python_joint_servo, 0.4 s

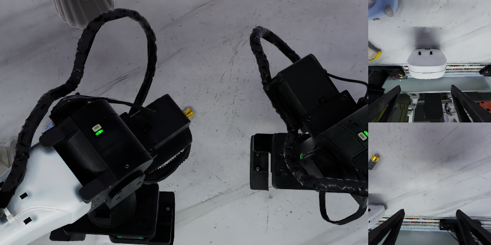R joints 34 88 68 -68 0 34, 220 -151 110, 1 1 -100, 0 -100 -1, 94. L joints -48 98 80 -86 17 -46, 125 83 126, -39 -1 -92, -1 -100 2, 94. Camera 154 0 753, 19 1 -98, 4 -100 0
right.servo_j([0.586, 1.538, 1.193, -1.195, -0.004, 0.588])
right.gripper.move(0.094)
left.servo_j([-0.845, 1.714, 1.393, -1.504, 0.300, -0.801])
left.gripper.move(0.094)

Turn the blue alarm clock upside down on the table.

right.gripper.move(0.095)
left.servo_j([-0.563, 1.671, 1.377, -1.388, 0.101, -0.685])
left.gripper.move(0.095)
